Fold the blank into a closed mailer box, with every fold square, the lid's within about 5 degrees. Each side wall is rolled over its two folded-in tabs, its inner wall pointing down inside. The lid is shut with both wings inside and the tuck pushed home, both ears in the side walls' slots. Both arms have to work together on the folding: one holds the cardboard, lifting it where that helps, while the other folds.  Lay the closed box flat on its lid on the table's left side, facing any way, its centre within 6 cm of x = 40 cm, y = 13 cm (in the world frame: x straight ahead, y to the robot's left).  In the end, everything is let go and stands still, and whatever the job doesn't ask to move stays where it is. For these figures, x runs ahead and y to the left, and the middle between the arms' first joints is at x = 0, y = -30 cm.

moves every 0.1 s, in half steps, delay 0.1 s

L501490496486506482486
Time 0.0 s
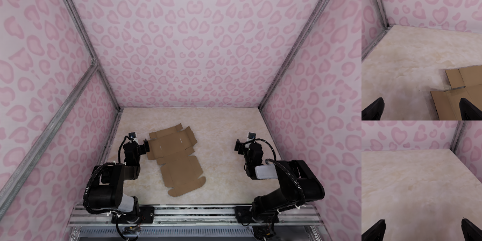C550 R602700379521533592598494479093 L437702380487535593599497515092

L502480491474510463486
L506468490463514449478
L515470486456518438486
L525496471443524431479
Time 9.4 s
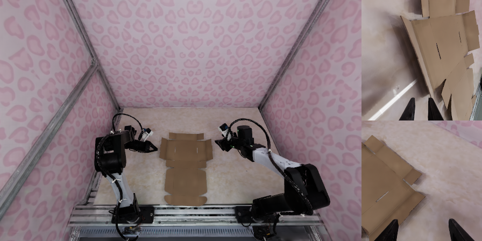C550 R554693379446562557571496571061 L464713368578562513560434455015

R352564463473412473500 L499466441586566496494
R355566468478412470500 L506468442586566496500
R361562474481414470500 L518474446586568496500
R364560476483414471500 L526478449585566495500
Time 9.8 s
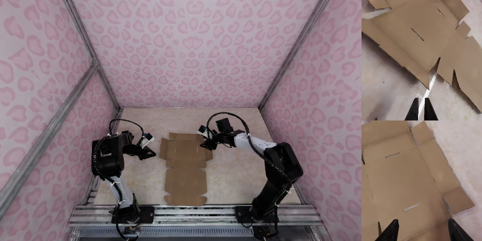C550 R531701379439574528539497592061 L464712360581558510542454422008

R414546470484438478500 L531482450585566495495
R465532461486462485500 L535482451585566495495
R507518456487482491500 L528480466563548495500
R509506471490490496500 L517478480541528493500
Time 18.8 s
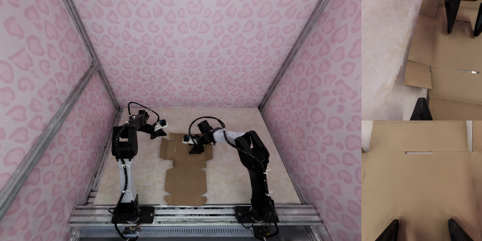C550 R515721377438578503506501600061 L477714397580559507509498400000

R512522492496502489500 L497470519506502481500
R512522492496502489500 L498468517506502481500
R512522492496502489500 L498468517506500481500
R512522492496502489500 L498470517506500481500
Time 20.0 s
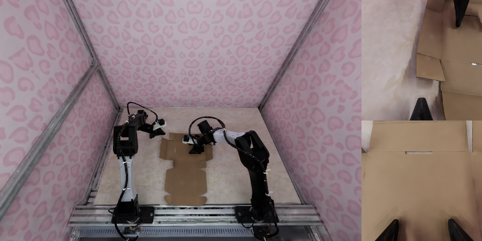C550 R515721377438578503506501600061 L475716401582557507509500400000

R512522492496502489500 L507476501502502489500
R512522492496502489500 L508488497501502493500
R512522492496502489500 L505498497
R512522492498502490500
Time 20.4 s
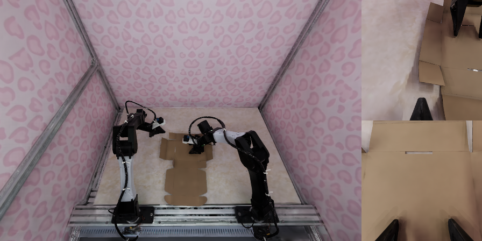C550 R515721377438578503506501600061 L475712402585552508509501400000

R512522492498502490500
R512522492496502489500
R512522492496502489500
R512522492496502489500
R512522492496502489500
R512522492496502489500
R512522492496502489500
R512522492496502489500
R512522492496502489500
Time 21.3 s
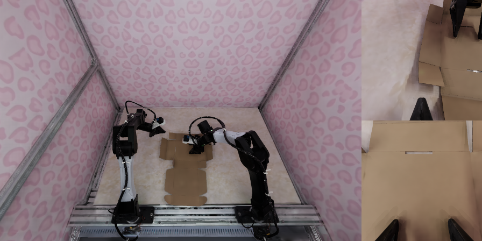C550 R515721377438578503506501600061 L476712402585552508509500400000

R512522492498502490500
R512522492498502490500
R512522492496502489500
R512522492496502489500 L504530498
R512522492496502489500 L510558495
R512522492496502489500 L510560495
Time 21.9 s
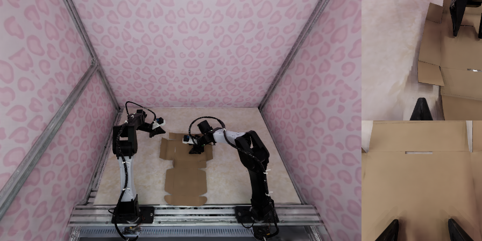C550 R515721377438578503506501600061 L476714401585552508509500400000

R512522492496502489500 L521544500
R512522492496502489500 L534526506
R512522492496502489500 L544516504
R512522492496502489500 L549512505
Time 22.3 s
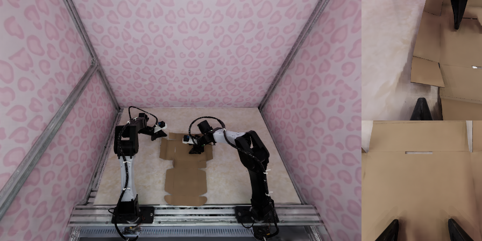C550 R515721377438578503506501600061 L480721400585552507508500400000

R512522492496502489500 L539490505
R512522492496502489500 L527466505
R512522492498502490500 L524452503
R512522492498502490500 L527438503504496501500
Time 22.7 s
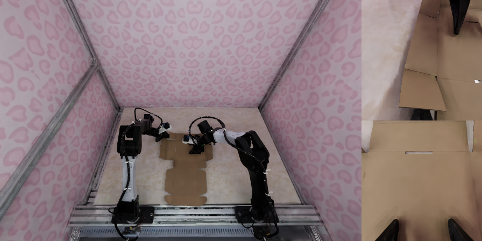C550 R515721377438578503506501600061 L485722398585552506508498400000

R512522492496502489500 L530440502504498501500
R512522492496502489500 L530450502
R512522492496502489500 L523464501
R512522492496502489500 L518470500
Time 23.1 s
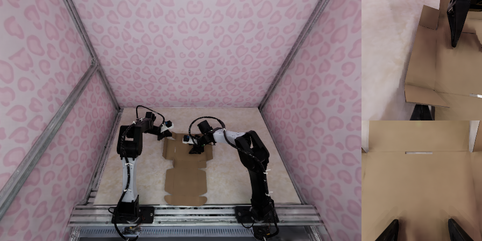C550 R515721377438578503506501600061 L489717398585552506508499400000

R512522492496502489500 L518468500
R512522492496502489500 L518468500
R512522492496502489500 L516468500
R512522492496502489500 L510470501
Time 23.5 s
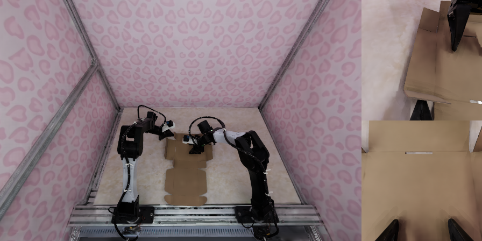C550 R515721377438578503506501600061 L491716398585552506508499400000

R512522492496502489500 L507472501
R512522492498502490500 L504474501
R512522492498502490500 L504476501
R512522492496502489500 L504484501
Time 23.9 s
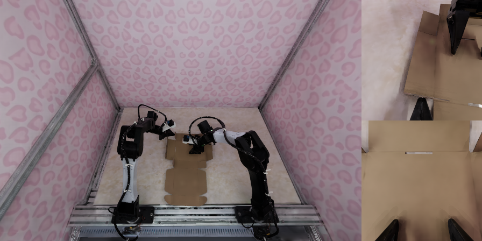C550 R515721377438578503506501600061 L492714398585552507509499400000

R512522492496502489500 L502494501
R512522492496502489500
R512522492496502489500 L497504500
R512522492496502489500 L497504500
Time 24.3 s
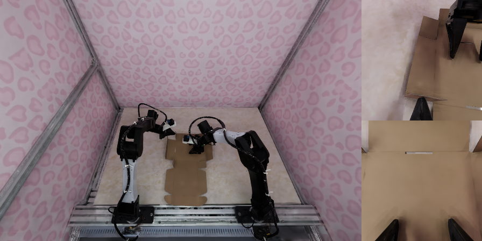C550 R515721377438578503506501600061 L492713398585552507509500400000

R512522492496502489500 L497504500
R512522492496502489500
R512522492496502489500
R512522492496502489500
R512522492498502490500
R519482493498502490500 L490466499498484517500
R526442491496502489500 L483428498495468536500
R544420504498502496490 L493426486482452535500
R561398516500504503490 L513438482473444527500
R575390542504506517476 L522480474460436518500
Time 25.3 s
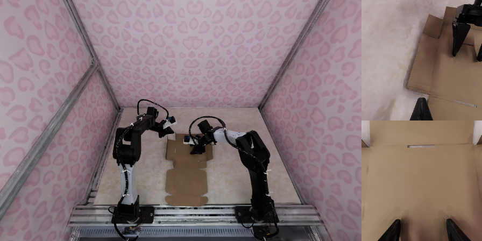C550 R519721375442582500505504600054 L491704395576563516522498403000

R575386566510506531480 L520514475451428513500
R570386575514504542471 L517518478450424512500
R561386573516502546481 L519502482455422511500
R553398570517498547476 L522484487461422511500
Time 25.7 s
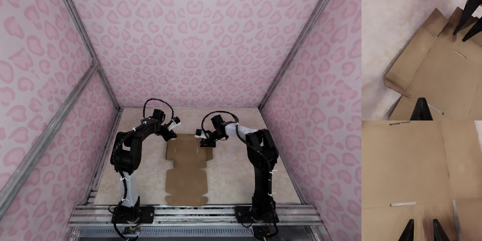C550 R538714385436577503514507599014 L496705387562576519555476420000

R547414571517498547485 L523480486462422510500
R537460573514498547500 L521486482461422508500
R532502573510498549500 L518494476457422510500
R512496553511496539500 L521514476455422511500
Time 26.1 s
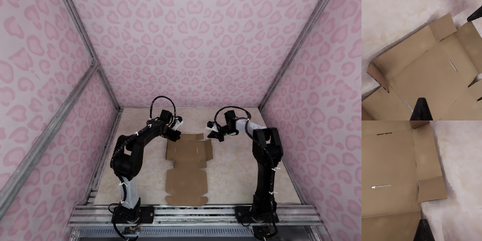C550 R549714396424564508516507598000 L502703382551583522579466448000

R494468537515496529500 L523526480456422514500
R482430527518496521500 L528552495464430514500
R475420526521494518500 L530580508468438515500
R477424523518494516500 L519606512478456513500
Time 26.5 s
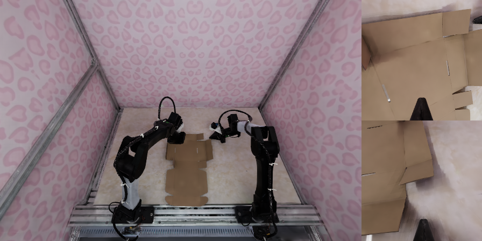C550 R552720398420560508517509598000 L506706378540590519591464478000

R480426520517496515500 L512606516488470508500
R484432518514496512500 L504582522500482503500
R489446512510498506500 L501568523504488501500
R495462509507500504500 L501548523504494501500
